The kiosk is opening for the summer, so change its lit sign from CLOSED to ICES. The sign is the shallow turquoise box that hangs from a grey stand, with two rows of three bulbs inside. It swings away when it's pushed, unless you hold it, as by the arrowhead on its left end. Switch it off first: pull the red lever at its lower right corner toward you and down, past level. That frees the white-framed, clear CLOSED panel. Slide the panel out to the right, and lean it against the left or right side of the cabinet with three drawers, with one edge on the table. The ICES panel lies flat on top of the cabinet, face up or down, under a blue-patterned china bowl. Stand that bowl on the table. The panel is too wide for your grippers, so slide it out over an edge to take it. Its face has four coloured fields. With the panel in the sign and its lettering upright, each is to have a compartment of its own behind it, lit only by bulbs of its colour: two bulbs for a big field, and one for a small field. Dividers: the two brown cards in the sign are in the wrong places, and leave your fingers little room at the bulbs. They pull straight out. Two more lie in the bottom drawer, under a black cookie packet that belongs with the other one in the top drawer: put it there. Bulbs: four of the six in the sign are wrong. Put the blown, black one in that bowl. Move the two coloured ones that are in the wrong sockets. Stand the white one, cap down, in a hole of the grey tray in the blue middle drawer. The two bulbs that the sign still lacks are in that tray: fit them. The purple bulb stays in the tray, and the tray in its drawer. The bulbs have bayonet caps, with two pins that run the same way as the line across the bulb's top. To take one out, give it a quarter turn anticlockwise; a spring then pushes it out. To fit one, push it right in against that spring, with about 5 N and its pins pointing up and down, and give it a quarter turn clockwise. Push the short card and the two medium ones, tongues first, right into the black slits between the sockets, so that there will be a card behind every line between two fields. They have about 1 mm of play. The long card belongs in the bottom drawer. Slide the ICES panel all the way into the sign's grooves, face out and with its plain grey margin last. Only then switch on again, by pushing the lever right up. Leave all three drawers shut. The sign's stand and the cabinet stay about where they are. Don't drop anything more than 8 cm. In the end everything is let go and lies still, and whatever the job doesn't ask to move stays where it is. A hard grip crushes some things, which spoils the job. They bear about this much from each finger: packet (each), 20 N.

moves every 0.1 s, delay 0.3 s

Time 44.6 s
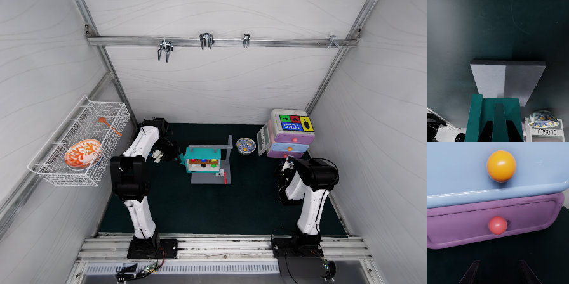C551 R609709384533523592594497467037 L466688370541591497502502600010

R501489506505501500500
R501490505505501500500
R501493503503501500500
R501497501
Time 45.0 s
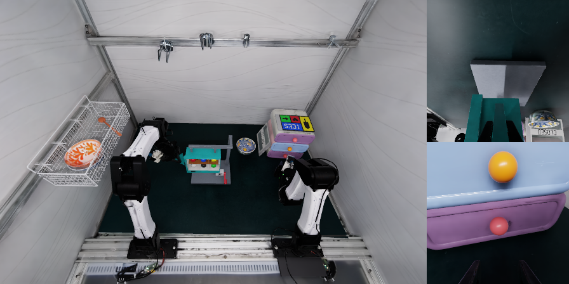C551 R609709385532522592594498467037 L466688370541591497502502600010

hold
hold
hold
R504502507
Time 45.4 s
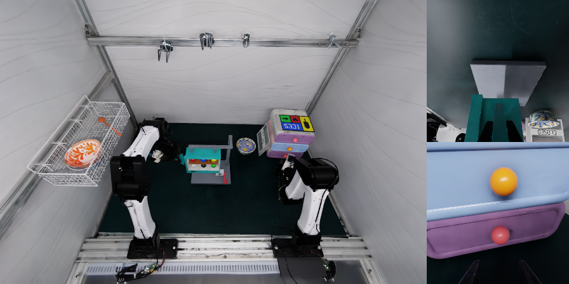C551 R609707386532519593594499467037 L466688370541591497502502600010

R506503513
R506504513
R505508511
R504511508496500500500
R503512508496500500500
R503512507496500500500
